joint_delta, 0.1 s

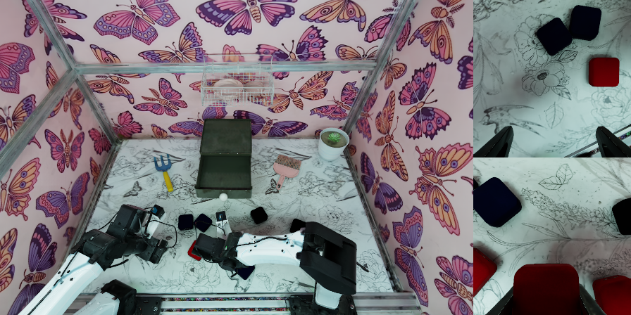R joints 72 99 58 -34 31 55, 191 -4 65, 55 5 -84, 19 -98 6, 55. L joints -22 46 38 -58 1 5, 172 227 127, 36 -19 -91, -46 -89 0, 83. Camera -119 -44 907, 64 0 -77, -1 -100 -1

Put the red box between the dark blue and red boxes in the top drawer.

R466449643290487495459 L424520487556454395501
